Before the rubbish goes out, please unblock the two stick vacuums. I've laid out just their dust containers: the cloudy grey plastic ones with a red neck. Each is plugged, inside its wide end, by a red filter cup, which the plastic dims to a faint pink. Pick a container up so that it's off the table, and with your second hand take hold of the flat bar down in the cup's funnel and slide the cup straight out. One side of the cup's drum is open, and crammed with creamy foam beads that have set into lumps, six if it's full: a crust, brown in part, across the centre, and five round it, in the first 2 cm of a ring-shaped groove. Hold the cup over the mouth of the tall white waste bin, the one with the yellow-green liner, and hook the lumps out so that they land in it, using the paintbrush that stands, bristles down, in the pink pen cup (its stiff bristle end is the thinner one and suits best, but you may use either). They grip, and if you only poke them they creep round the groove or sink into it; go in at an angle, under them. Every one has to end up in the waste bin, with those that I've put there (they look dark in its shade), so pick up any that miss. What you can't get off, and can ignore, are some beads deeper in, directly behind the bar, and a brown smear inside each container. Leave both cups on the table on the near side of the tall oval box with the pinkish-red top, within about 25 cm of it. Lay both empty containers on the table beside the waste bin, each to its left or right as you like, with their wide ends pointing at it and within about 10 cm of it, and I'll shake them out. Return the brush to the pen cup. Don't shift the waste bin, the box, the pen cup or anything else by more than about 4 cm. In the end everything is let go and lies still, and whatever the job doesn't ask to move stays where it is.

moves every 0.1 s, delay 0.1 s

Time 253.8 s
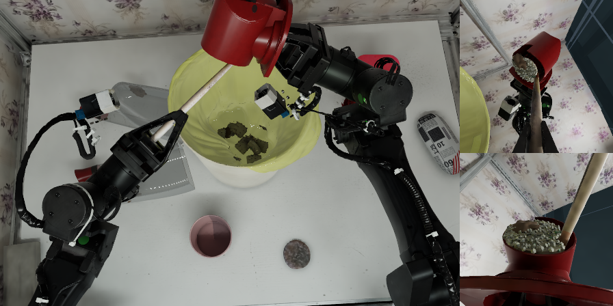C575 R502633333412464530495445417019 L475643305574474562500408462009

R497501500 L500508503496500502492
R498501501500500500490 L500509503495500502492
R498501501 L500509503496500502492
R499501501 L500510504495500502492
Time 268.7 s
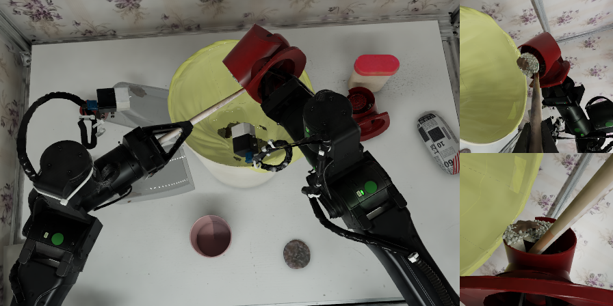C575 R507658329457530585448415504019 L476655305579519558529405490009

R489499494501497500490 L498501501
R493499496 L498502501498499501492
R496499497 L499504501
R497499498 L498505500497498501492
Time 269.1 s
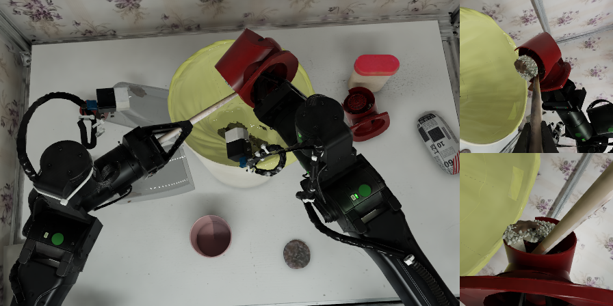C575 R504658328455530584448415503019 L476656305579519558530405491009

L498506500497498501492
R501499500 L498507500496499502492
L498507499496499502492
R502499501 L498508499496499502492
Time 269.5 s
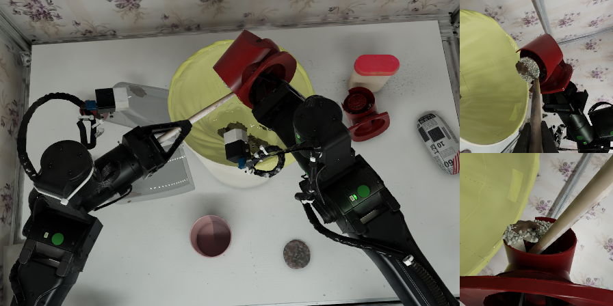C575 R503658327455530584448415503019 L475657306578520559531405492009

R503499501 L498506500496499502492
R503499502500501500490 L498507500496498502492
R503499501 L497507500496498502492
R504499502 L497508500496498502492
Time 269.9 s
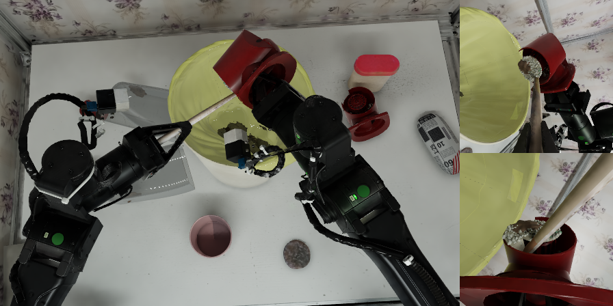C575 R503658327455530584448415503019 L475657305578521559531405493009

R505498502 L497508500496498502492
R505498502 L496508500496498502492
R505498502 L496509501495498502492
R507497503501501501490 L496509501495498502492
R508497503 L496510500495497502492
R509497504501502501490 L496511500495497503492
R511497505 L495511501494497503492
R512497506501503500490 L495512501494497503492
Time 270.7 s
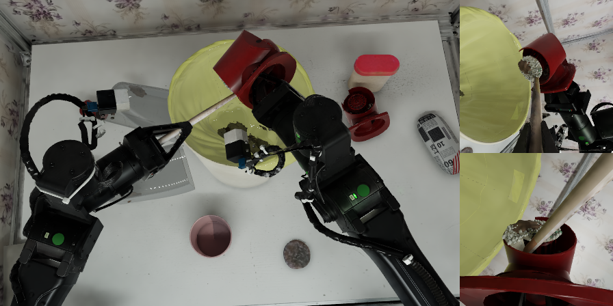C575 R503658327455531584448415503019 L475657305578522559531405494009

R514497506501503500490 L495512501494497503492
R517496508501504501490 L496512500494498503492
R521495510502505501490 L496512500494498503492
R526495512502507500490 L496512499494499502492
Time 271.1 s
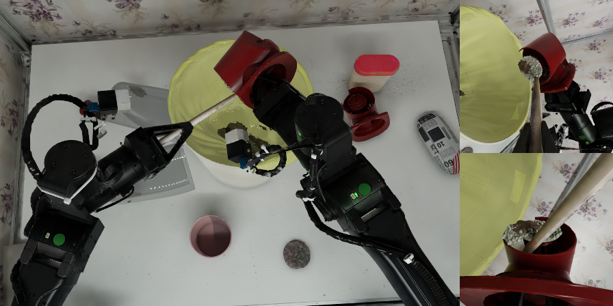C575 R504659328455532583448415504019 L476658305578522559532405494009

R528494513502507500490 L497510499494499502492
R529491511504505503490 L496504497496498498492
R527489508505501505490 L496493497499497492492
R522490501505497506490 L498484494502497487492
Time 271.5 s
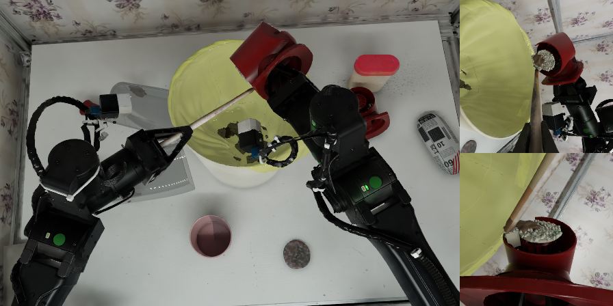C575 R511659332459531586449414507019 L475662305576528559533406501009

R518491495505495507490 L500477492505497485492
R512488491505495506490 L501472494507498486492
R510483489506495506490 L504471494508499487492
R509483490506496505490 L505474495507500489492
